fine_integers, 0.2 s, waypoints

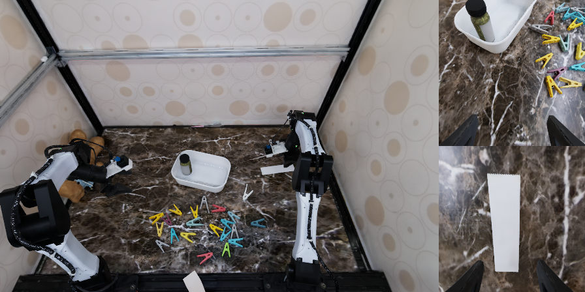R 483 -353 59, -3 13 -99, 99 13 -1, 60. L 329 280 143, 18 -68 -72, -97 -25 -1, 74. Camera -123 -63 883, 64 0 -77, -1 -100 0
48292,-35321,5870,-20008,-22765,-1256,6005,32923,27952,14275,20100,-15689,8272,7429

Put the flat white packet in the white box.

48349,-35041,5046,-19992,-22898,-1383,6025,32910,27980,14263,20119,-15704,8253,7508
